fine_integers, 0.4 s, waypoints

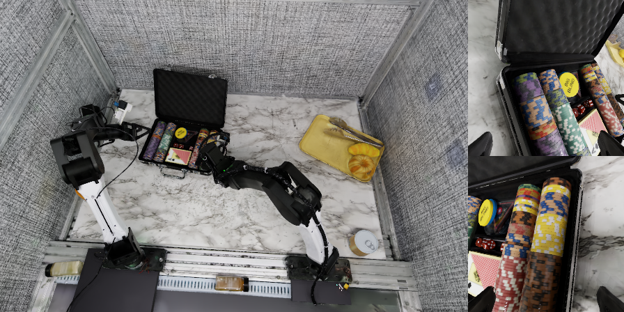R 379 80 60, 67 33 -66, 2 -90 -43, 91. L 476 363 83, 45 -76 -47, -47 -65 59, 91. Camera -139 -39 992, 49 3 -87, 5 -100 0
37926,8018,5957,-25257,1979,-9769,9100,47607,36255,8301,21497,-3225,8236,9100

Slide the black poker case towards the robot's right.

39679,11613,5497,-24637,1899,-9798,9100,48138,32162,5678,21345,-3207,7818,9100
